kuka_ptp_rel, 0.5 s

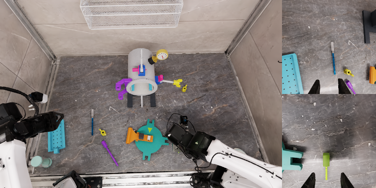R joints 51 72 41 -50 14 53, 168 -165 65, 27 -5 -96, -6 -100 4, 37. L joints 32 66 62 -63 29 20, 260 364 205, 55 -25 -80, 0 -95 30, 24. Camera 33 30 838, 45 -2 -89, -4 -100 0

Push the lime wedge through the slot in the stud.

R: PTP_REL {A1 -0.01, A2 0.65, A3 -1.54, A4 0.90, A5 0.03, A6 0.16}
R: GRIP(37.9)
L: GRIP(24.0)
